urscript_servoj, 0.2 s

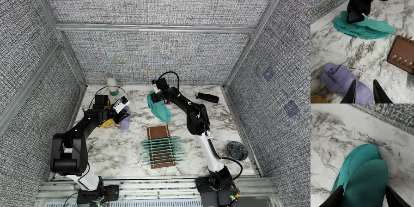R joints 24 147 129 -34 -1 -1, 585 -38 54, 55 27 -79, 43 -90 0, 68. L joints -6 96 64 -21 38 39, 397 162 136, 41 -66 -63, -84 -54 1, 25. Camera -123 50 896, 61 -7 -79, -8 -100 3
servoj([0.4129, 2.5663, 2.2572, -0.5931, -0.0235, -0.0199]) # right
rq_move(68) # right
servoj([-0.0969, 1.6767, 1.1111, -0.3603, 0.6611, 0.6721]) # left
rq_move(185) # left

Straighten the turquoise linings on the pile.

servoj([0.4150, 2.5584, 2.2616, -0.5935, -0.0183, -0.0213]) # right
rq_move(75) # right
